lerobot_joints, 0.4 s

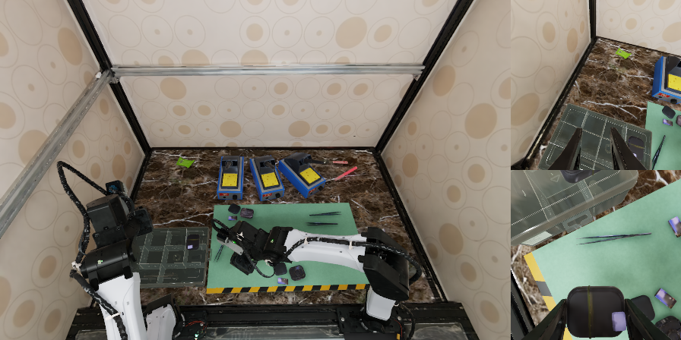R joints 68 105 74 -30 2 3, 179 102 89, 21 44 -87, 90 -44 0, 55. L joints 23 44 63 -56 3 1, 228 385 290, 75 26 -61, 33 -94 0, 27. Camera -118 64 898, 63 -2 -77, -2 -100 1
{"right_j1.pos": 68.0, "right_j2.pos": 104.8, "right_j3.pos": 73.7, "right_j4.pos": -30.0, "right_j5.pos": 1.8, "right_j6.pos": 2.5, "right_grip.pos": 61, "left_j1.pos": 23.2, "left_j2.pos": 44.1, "left_j3.pos": 63.0, "left_j4.pos": -55.6, "left_j5.pos": 2.6, "left_j6.pos": 1.1, "left_grip.pos": 30}

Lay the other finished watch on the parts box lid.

{"right_j1.pos": 75.4, "right_j2.pos": 128.9, "right_j3.pos": 113.6, "right_j4.pos": -45.5, "right_j5.pos": 0.6, "right_j6.pos": 0.4, "right_grip.pos": 16, "left_j1.pos": 23.2, "left_j2.pos": 44.1, "left_j3.pos": 63.0, "left_j4.pos": -55.6, "left_j5.pos": 2.6, "left_j6.pos": 1.1, "left_grip.pos": 29}
